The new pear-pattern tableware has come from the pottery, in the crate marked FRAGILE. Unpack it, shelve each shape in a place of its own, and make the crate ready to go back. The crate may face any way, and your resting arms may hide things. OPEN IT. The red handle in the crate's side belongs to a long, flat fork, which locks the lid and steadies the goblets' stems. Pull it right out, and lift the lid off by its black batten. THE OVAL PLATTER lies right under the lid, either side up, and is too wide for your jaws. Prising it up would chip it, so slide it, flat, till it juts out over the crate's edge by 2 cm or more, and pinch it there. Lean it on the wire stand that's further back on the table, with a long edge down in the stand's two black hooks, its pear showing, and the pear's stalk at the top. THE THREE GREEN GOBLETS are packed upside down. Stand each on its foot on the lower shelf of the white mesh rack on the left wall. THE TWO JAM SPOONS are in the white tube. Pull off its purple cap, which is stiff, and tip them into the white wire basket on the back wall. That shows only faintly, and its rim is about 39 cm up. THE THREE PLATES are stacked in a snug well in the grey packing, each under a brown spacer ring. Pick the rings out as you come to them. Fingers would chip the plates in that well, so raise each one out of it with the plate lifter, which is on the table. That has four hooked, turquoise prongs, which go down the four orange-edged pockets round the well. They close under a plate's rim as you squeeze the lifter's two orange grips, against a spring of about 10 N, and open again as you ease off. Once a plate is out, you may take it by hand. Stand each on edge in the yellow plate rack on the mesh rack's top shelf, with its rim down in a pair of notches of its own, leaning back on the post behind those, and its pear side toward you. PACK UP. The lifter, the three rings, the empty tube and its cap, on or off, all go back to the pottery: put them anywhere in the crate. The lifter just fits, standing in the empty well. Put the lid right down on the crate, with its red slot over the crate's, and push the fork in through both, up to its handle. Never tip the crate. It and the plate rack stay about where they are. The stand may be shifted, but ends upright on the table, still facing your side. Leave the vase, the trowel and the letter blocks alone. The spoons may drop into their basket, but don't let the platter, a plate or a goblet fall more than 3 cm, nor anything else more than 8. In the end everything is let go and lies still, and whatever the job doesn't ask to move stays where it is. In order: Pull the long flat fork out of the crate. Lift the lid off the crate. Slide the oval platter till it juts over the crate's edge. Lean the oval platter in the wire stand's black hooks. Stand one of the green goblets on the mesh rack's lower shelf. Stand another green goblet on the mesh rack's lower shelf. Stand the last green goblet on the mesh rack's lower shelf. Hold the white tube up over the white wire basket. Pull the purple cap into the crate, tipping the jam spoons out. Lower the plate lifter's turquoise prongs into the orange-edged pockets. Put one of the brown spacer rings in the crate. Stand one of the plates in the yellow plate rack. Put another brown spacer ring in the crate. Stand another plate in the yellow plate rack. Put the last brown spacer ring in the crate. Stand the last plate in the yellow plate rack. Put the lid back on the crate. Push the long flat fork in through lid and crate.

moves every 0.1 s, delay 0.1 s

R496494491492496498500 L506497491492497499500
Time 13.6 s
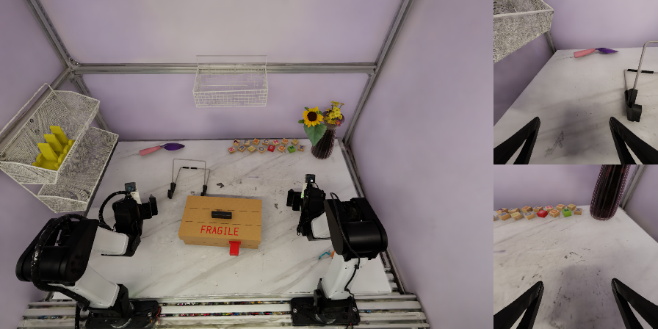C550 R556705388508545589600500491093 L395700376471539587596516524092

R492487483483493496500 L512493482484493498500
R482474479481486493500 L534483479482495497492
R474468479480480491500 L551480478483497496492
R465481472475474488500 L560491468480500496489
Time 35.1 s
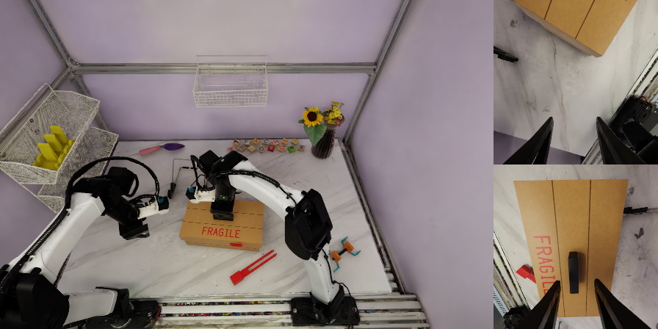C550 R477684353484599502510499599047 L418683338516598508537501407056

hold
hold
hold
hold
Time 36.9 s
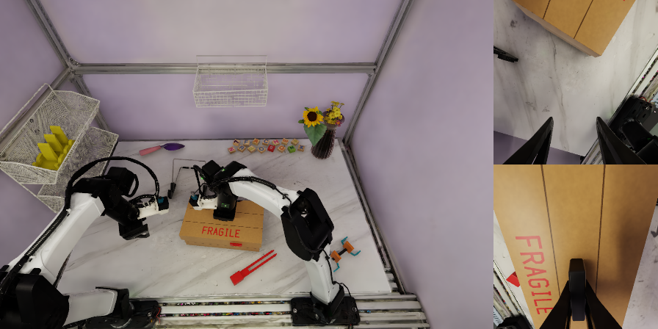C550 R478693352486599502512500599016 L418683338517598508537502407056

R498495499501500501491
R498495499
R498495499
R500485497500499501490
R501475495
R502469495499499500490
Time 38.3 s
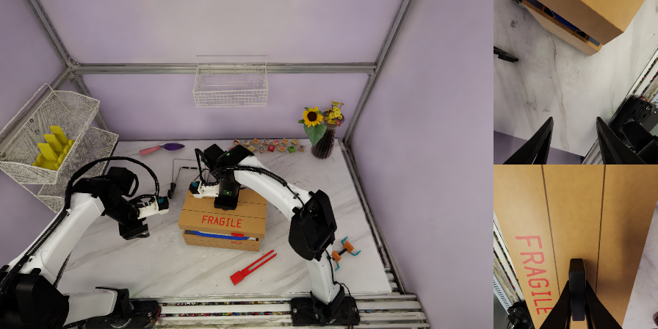C550 R482678356484599504514498599016 L418683339517598509537502407056

R560497536498506499490
R555499536498505500490
R551500536498504500490
R551500536498504501490
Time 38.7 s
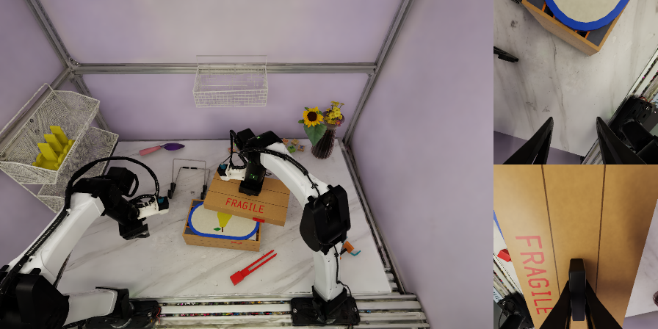C550 R502677369486599506527498596016 L418683339517598509537502407056

R550500538498505501490
R550505542498505501490
R550507545499506501490
R544514547502505502490
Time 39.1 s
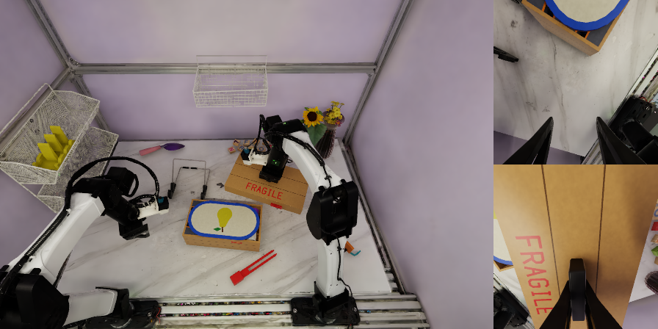C550 R520675383486599509537496593016 L418683339517598509537502407056

R540519548504504503490
R530535537503502502490
R522549532502501502490
R517560521499500502490
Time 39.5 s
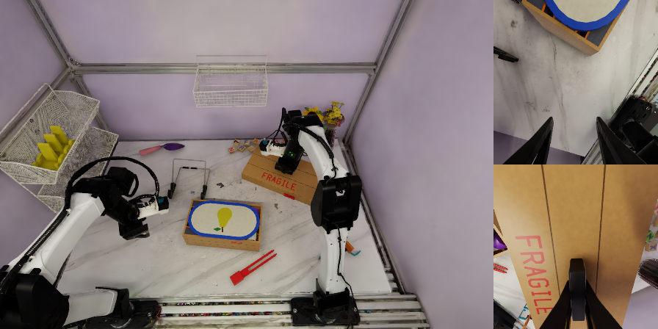C550 R534680394487598513544494589016 L418683339517598509537502407056

R516568515496500502490
R511561512497500502490
R508551511
R506538509499500502490
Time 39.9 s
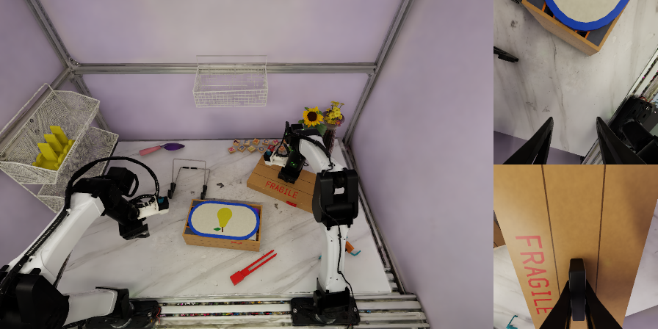C550 R538698396488599508546498589016 L418683339517598509537502407056

R503531506
R500522504499498502490
R498517501498498502490
R498511502498498502529
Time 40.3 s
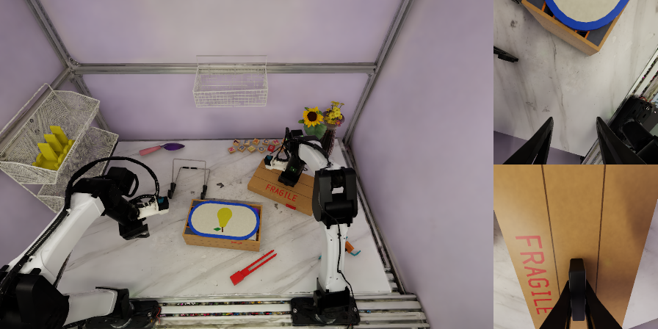C550 R539704397488599510546497589016 L418683338517598508537502407056

R499511501498498502529
R501511501498499502520
R501511501497499502500
R501511499497499502500
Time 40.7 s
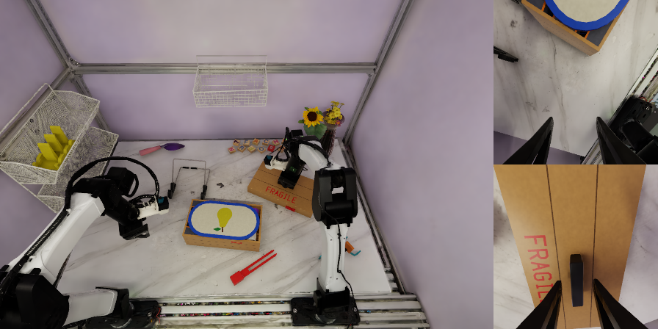C550 R539704397488599511546496589043 L418683338517598508537502407056

R501511499497499501500
R501511500497498501500
R501511500497499501500
R503488490494500500500
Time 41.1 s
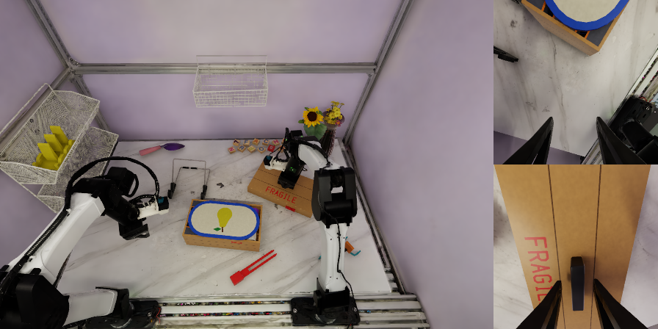C550 R538705397486599509545498589043 L418683338517598508537502407056

R505463481491500499500
R503441491497500500500
R501433500502500500500
R501454497
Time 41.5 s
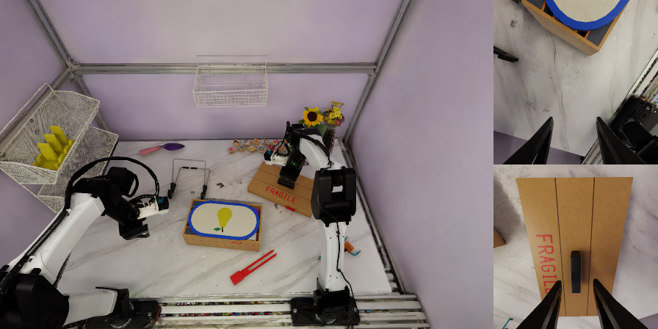C550 R538695399486599508544499590043 L418683338516598508537502407056

R502476491
R503495485495501499500
R503498487495501499500
R502498491497501499500
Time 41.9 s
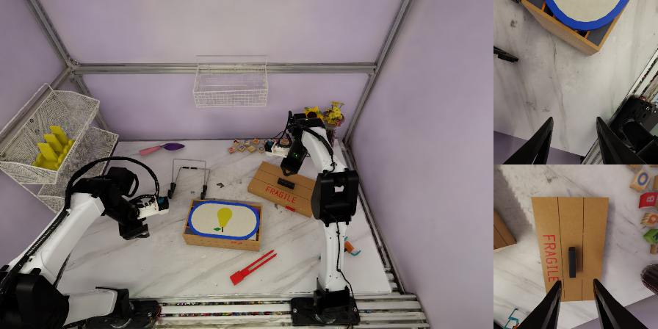C550 R538687399485598511544497590043 L418683338516598508537502407056

R502498492
R502497494
R502497496
R502496497
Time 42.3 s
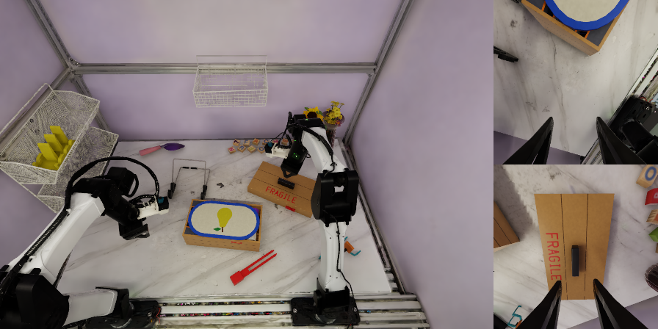C550 R538687398485599508544499590043 L418683338516598508537502407056

R501496499
R501496500
R501496500
R501496501
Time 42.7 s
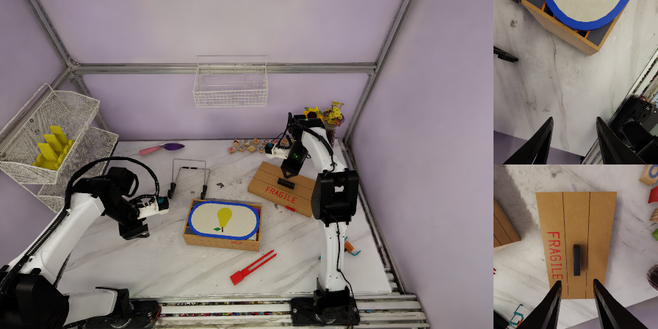C550 R538687397486599507544500590043 L418683338516598508537502407056

R501497501
hold
hold
hold
R486481520520492511500 L525500514501514500514
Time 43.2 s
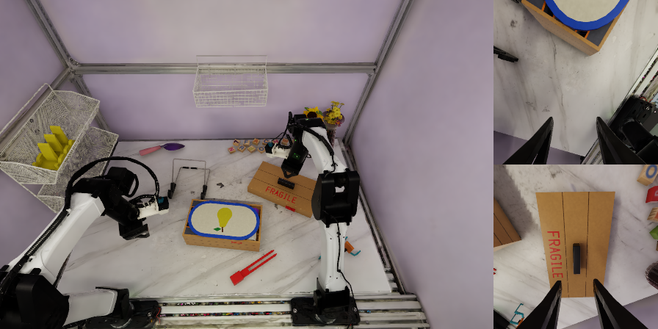C550 R538687397486599508545499589043 L418683338516598508537502407056

R471462539540484521500 L551500528502528500514
R476443534551481528500 L571500543503536499518
R486428529557480531500 L575498553505536498511
R501426517556481531500 L563503548505528497511
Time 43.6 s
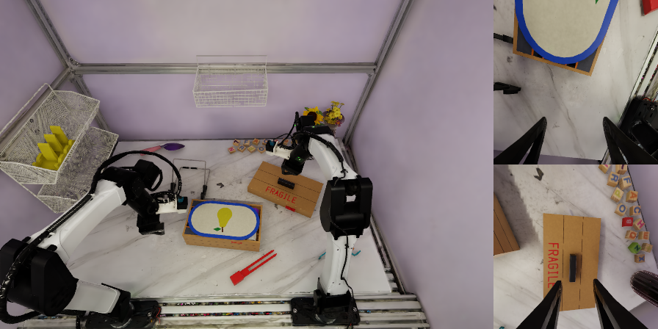C550 R535679398469590531539482591043 L434684346517599503512501401077

R508429510555481531500 L552509540504523497506
R509452501545482526500 L530516521501514498500
R508470493536484521500 L515519508500508499500
R500481496525486514500 L506515501499504499500
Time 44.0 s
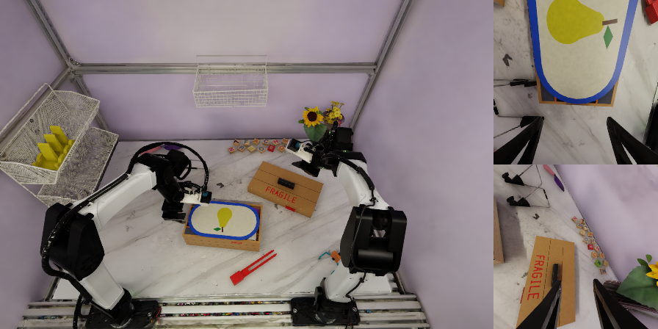C550 R543664396444558560541456580043 L448687356518598502491503400085

R493483501518489508500 L503514499498503499500
R490482506514491504500 L503509500499502499500
R491486505510493502500 L504507501
R493492503507495501500 L504506500
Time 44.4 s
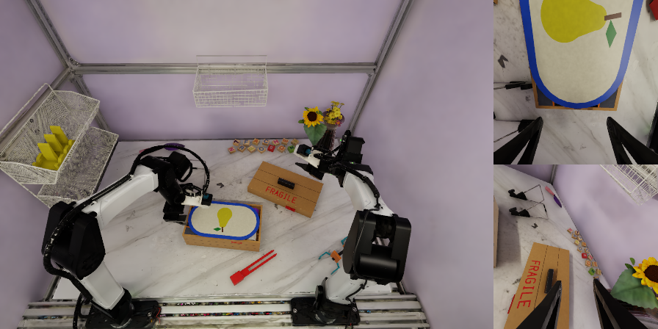C550 R544661395437544564540449576043 L448690356517598501490503401085

R494494502506496501500 L504505500
R495496502505497500500 L503505500
R496498501503498500500 L503504500
R497499501 L503504500
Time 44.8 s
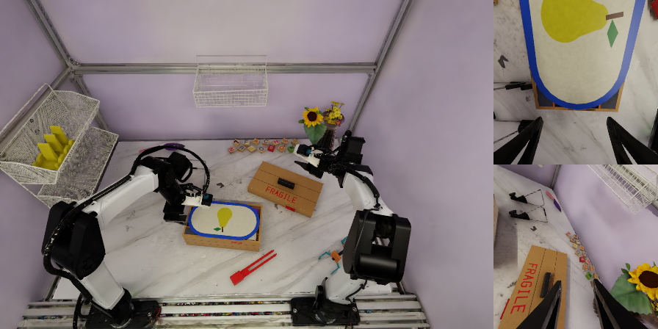C550 R543660395434540564539445574043 L448690356518598502490504401085

L503504499
R499502500 L503502499
R500503500 L502501499
R501502500
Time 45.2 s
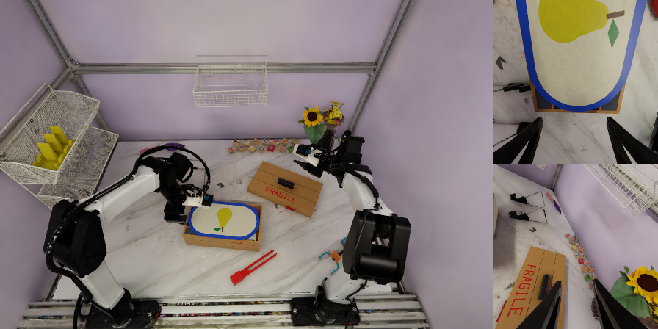C550 R542659395434539564538444574043 L448691356518598501489503401085

R501502500
hold
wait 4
L500504501500501499500
L501508503501501499500
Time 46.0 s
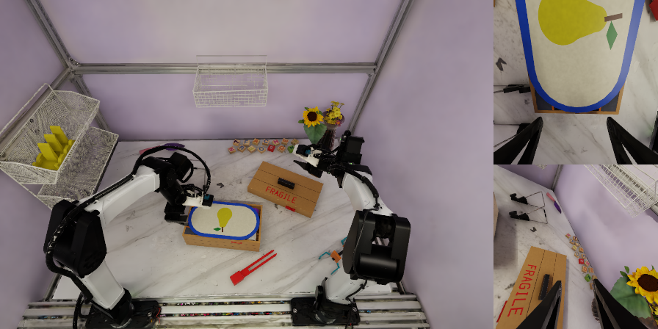C550 R542659395434539564538444574043 L449691356518598500488503401085

L501512502
L500513502
L499513500
L498512499500500500500
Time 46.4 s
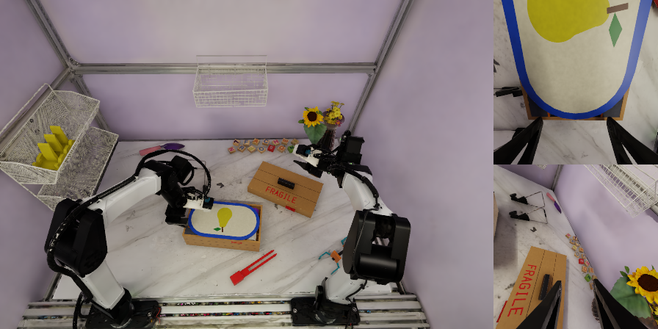C550 R542659395434539564538444574043 L449695356519598500487502401085

L499508500
L499505501
L505504501
L510503501501499500500
L515501501
L519500501
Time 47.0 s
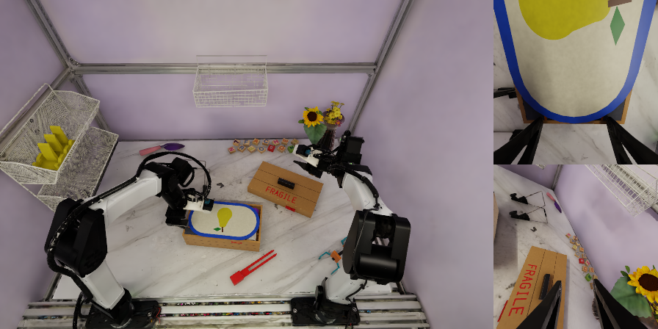C550 R542659395434540564538445574043 L449697355518598500487502401085

L519498502
L517497502
L518497502
L519497501
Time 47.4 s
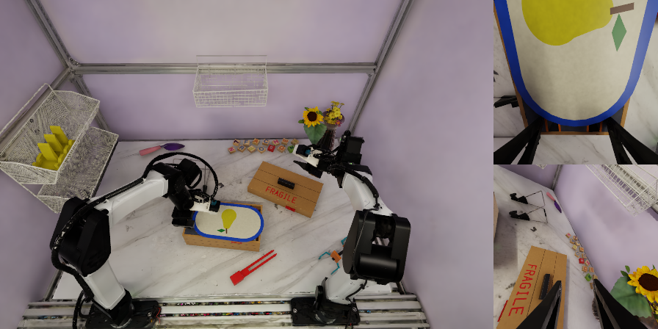C550 R542659395434540564538445574043 L454697355518598500486502401085

L520497501
L520497502501497499500
L520497502501497499500
L521497502501497499500
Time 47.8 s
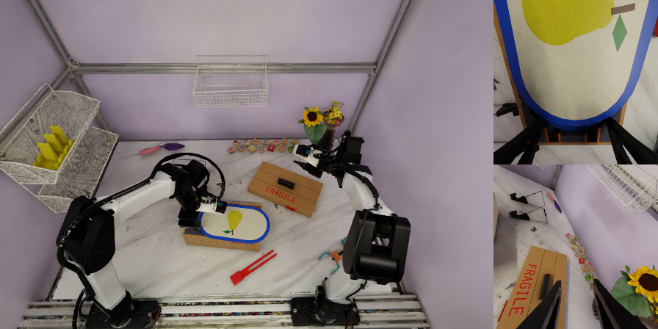C550 R542659395434540564538445574043 L459697354518598499486502401085

L521497502501497499500
L520498502
L519499502
L519499502
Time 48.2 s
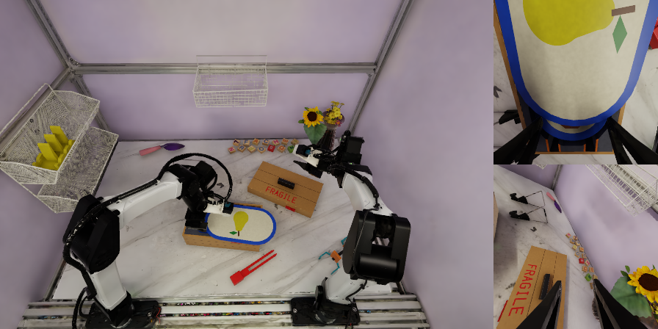C550 R542659395434540564538445574043 L465696353518598499486502401085

L521500502500498499500
L522500501500499499500
L516500502
L510500502
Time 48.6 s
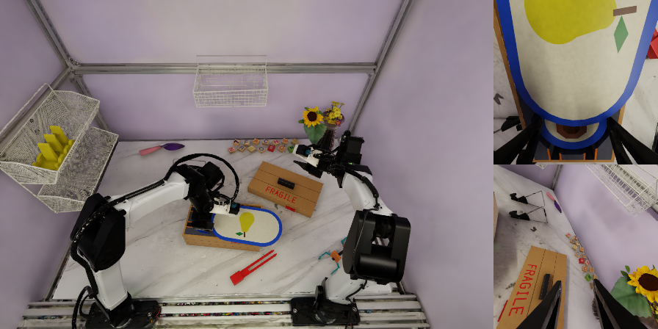C550 R542659395434540564538445574043 L470697352518598499486502401085

L506499502
L505498503
L505498503
L504498502
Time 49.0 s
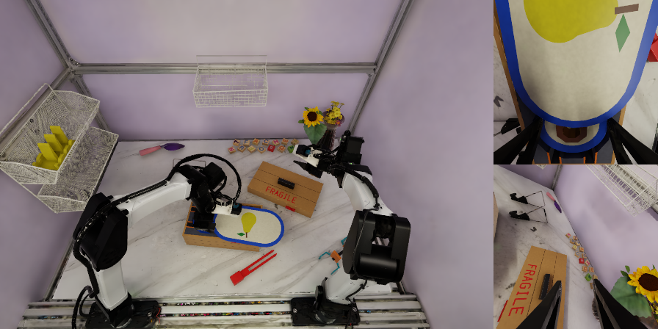C550 R542659395434540564538445574043 L471697352518598499486501401085

L504498502
L503498502
L503498502
L502499502
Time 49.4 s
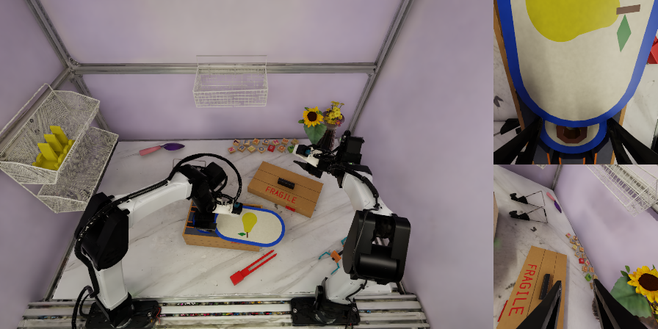C550 R542659395434540564538445574043 L471697352518598499487501401085

L501499502
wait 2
L499484508505499500500
L498468516510498501500
L516457521524500500495
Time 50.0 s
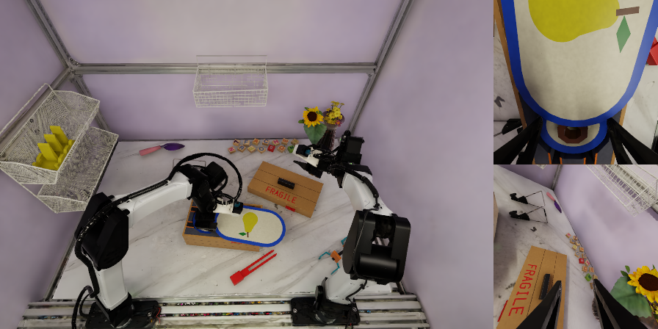C550 R542659395434540564538445574043 L473695353519598500488503401085

L530453521536502500495
L546451505547503498490
L556445497554503494492
L553448484557500489487
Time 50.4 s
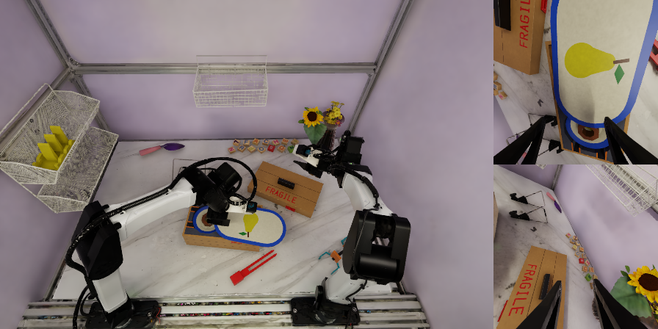C550 R542659395434540564538445574043 L486684353523593528480533408076

L548451477558496485491
L533463469555492484485
L523469466553489481490
L512480471548486481486
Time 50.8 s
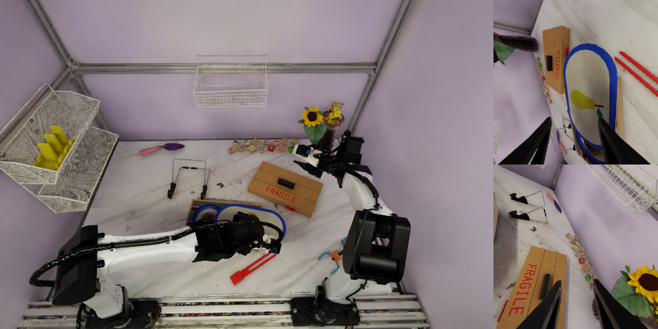C550 R542659395434540564538445574043 L505679336537568564475573437058

L506486476545483481491
L508490486540478481488
L508499492536474482493
L513518499529475487500
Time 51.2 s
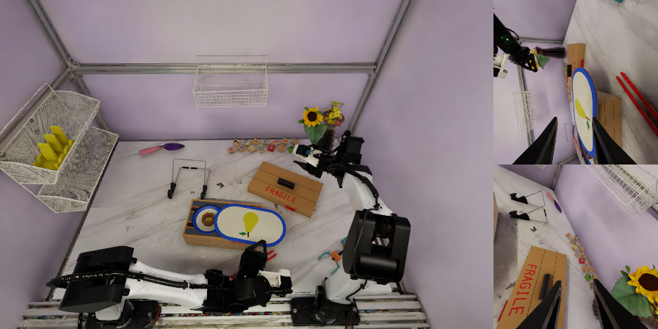C550 R542659395434540564538445574043 L512684322540533585486594470042

L517532503523476490500
L511518512515481491500
L501498518510485491500
L491479519506488491500
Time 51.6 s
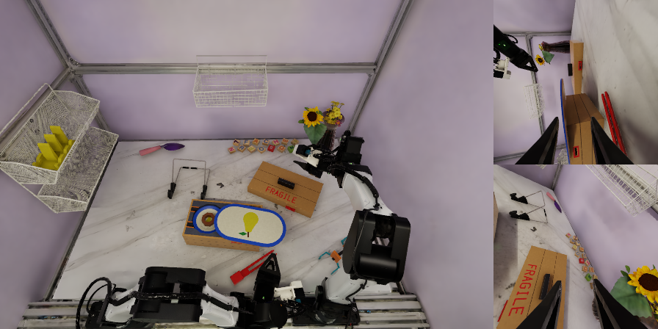C550 R542659395434540564538445574043 L520701320530515594490599488041

L492477518505489492500
L489485516504490496500
L488489513503491498500
L488493511503492499500
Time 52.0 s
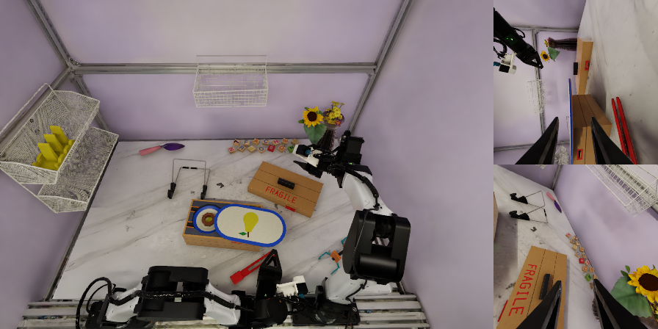C550 R542659395434540564538445574043 L521697322528510596497599490041

L488493510502493499500
L488493510502493499500
L488494510502493499500
L489495509502493499500
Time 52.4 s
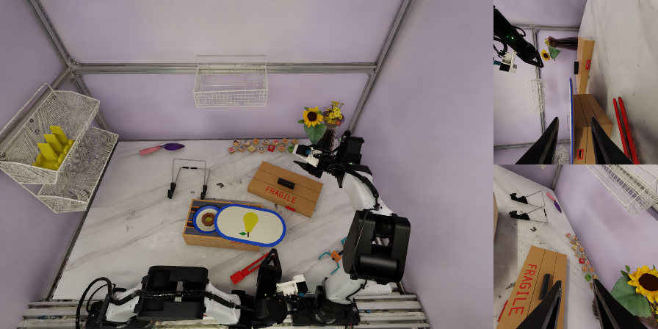C550 R542659395434540564538445574043 L520696323526510596497600491041

L492495506502495499500
L495497502
L498499500
hold
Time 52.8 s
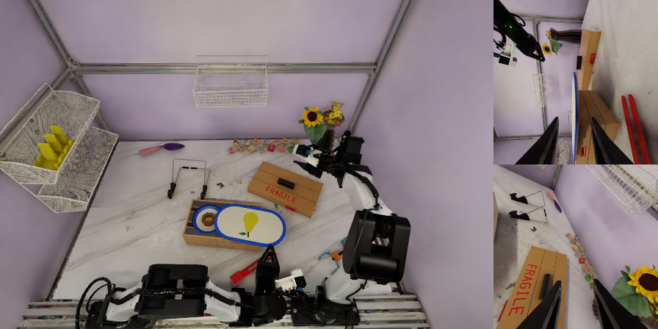C550 R542659395434540564538445574043 L518695325521507597499600493040

hold
L500502499
L500502499
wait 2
L503502507499504501500
L504503514499506502500
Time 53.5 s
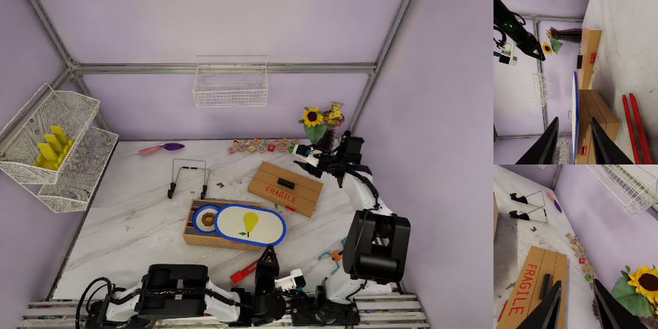C550 R542659395434540564538445574043 L518695325521507598499600493040

L505504521500506501495
L507502524500505500495
L510501522500504499491
L511501519500503499493
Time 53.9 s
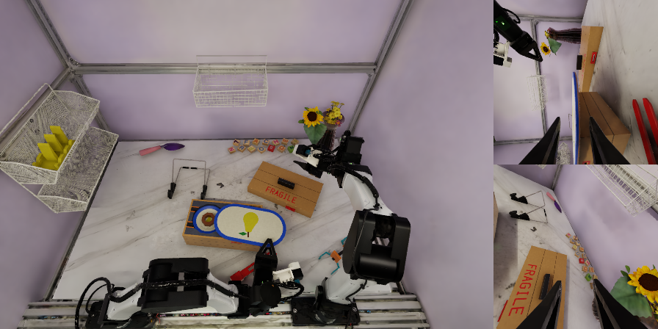C550 R542659395434540564538445574043 L518695332523508597497600493035

L511501512500503499500
L511499506500503498500
L510499501500503498470
L509499500500502498470
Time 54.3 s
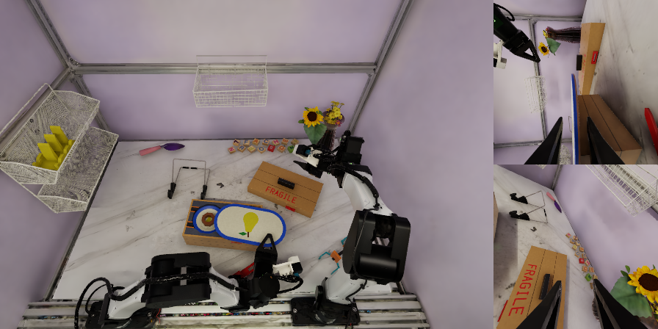C550 R542659395434540564538445574043 L518696336523508597497600493020

L508499500500502498488
L506503500499502499495
L506503499499502499495
L506504499499502499495
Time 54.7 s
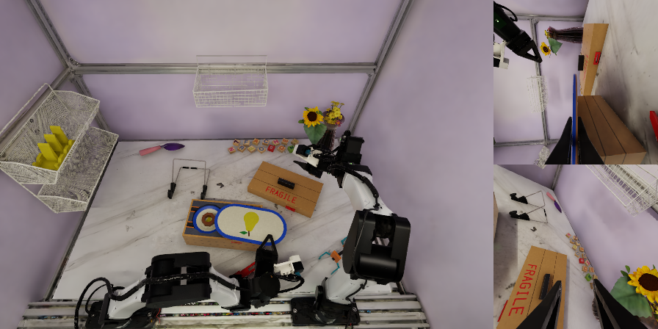C550 R542659395434540564538445574043 L519695336522507597497600494005

L505504499
L504504498
L503493498502503498495
L503482498506502496495
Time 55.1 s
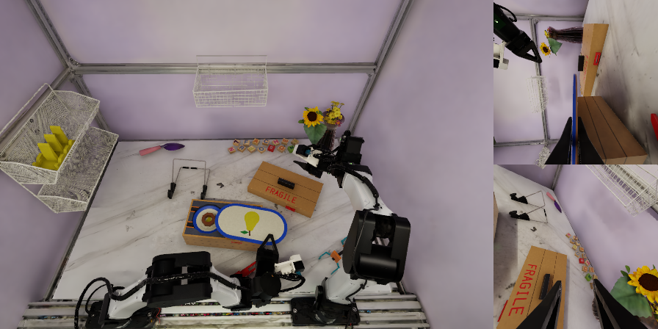C550 R542659395434540564538445574043 L519695336522507597497600494005

L502480498507502496495
L500479499507501497495
L497479500506499498495
L495480501505498499495
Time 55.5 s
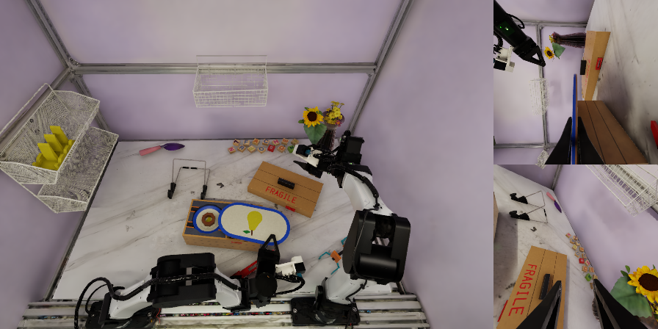C550 R542659395434540564538445574043 L521694336527503596500600497005

L494483501504497500495
L494486501503497501495
L494488500502497501495
L494489501502497501495
